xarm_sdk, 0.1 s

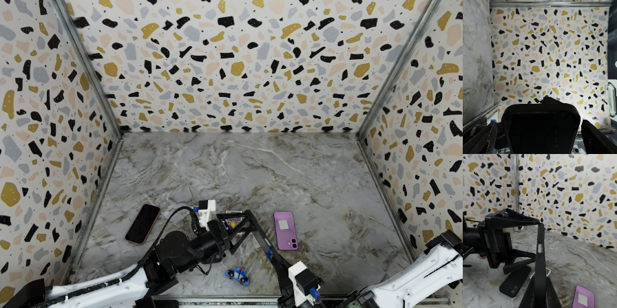R 58 -54 288, 88 48 0, 48 -87 8, 9. L 157 17 267, 46 -88 9, -4 8 100, 83. Camera -138 62 889, 65 -1 -76, 0 -100 1
right.set_servo_cartesian([58.0, -54.0, 288.2, 90.2, -85.2, 118.5])
right.set_gripper_position(79)
left.set_servo_cartesian([156.6, 16.8, 266.8, 84.9, 0.0, 27.4])
left.set_gripper_position(765)

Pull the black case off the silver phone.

right.set_gripper_position(0)
left.set_servo_cartesian([157.6, 15.9, 269.8, 84.4, 0.0, 27.3])
left.set_gripper_position(764)
